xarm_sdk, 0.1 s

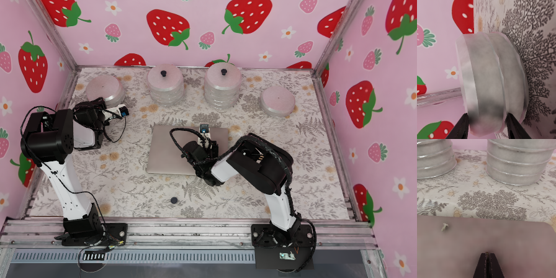R 353 -47 28, 91 -1 -43, -1 -100 1, 5. L 505 380 47, 93 12 -34, -34 -5 -94, 42. Camera -144 -49 891, 50 -1 -87, 0 -100 2
right.set_servo_cartesian([353.2, -47.3, 27.6, 178.4, -64.8, 1.0])
right.set_gripper_position(49)
left.set_servo_cartesian([504.9, 379.7, 47.2, -109.9, -0.1, -82.4])
left.set_gripper_position(390)

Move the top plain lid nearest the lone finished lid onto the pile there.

right.set_servo_cartesian([356.3, -43.6, 54.3, 186.0, -67.2, -6.1])
right.set_gripper_position(29)
left.set_servo_cartesian([504.7, 379.7, 49.8, -109.4, -0.1, -82.4])
left.set_gripper_position(286)
